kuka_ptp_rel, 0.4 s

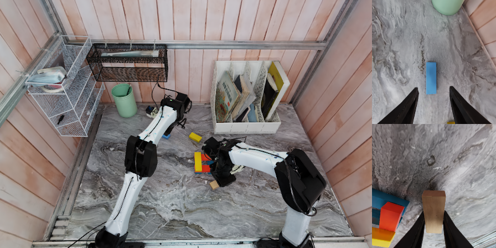R joints 39 108 71 -53 0 102, 257 -94 33, -1 0 -100, -90 -45 1, 29. L joints -24 150 146 -75 -29 -86, 525 159 75, 34 38 -86, 88 -46 14, 54. Camera -120 60 886, 63 -1 -77, -2 -100 0

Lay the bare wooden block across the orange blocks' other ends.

R: PTP_REL {A1 -1.96, A2 8.62, A3 17.22, A4 -8.15, A5 0.28, A6 -31.39}
R: GRIP(18.6)
L: GRIP(55.7)
